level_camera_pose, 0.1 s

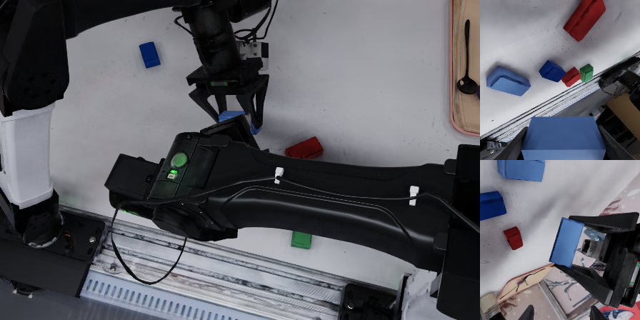R 12 521 268, 32 54 78, -45 -63 63, 53. L -8 582 333, 26 80 -54, 82 -48 -31, 63. Camera 720, -1 91 41, 100 1 0
R503630317532554578455437563053 L498645333526580446582452469063

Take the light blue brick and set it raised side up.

R503630317532554578455437563054 L502641331534572440584448486049
